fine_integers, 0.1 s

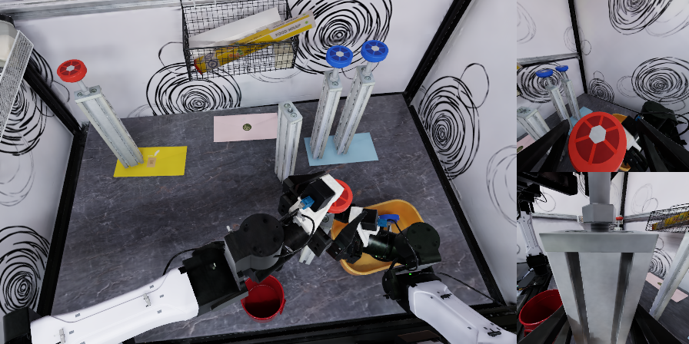R 250 -116 230, 31 95 3, 95 -31 2, 61. L 244 -126 380, 61 -79 -4, -79 -61 -2, 92. Camera 15 4 865, 50 1 -87, -1 -100 -1
25045,-11591,22972,-14015,-10407,-14749,6060,24368,-12590,38049,17074,-8670,16584,9200

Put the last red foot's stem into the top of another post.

24927,-11616,22487,-14173,-10286,-14453,3942,25210,-10932,39104,18765,-5907,18663,9254
